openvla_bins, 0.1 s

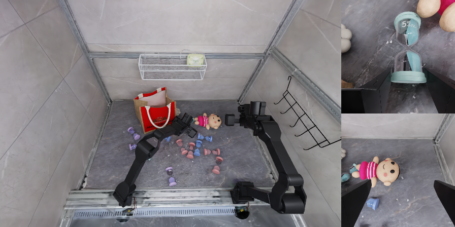R 377 24 784, 0 -14 99, 100 1 0, 86. L 116 95 1036, 29 1 96, 78 58 -24, 40. Camera 885, 2 -63 -77

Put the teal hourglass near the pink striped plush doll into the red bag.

128 128 128 128 128 128 255 126 124 123 127 118 103 98
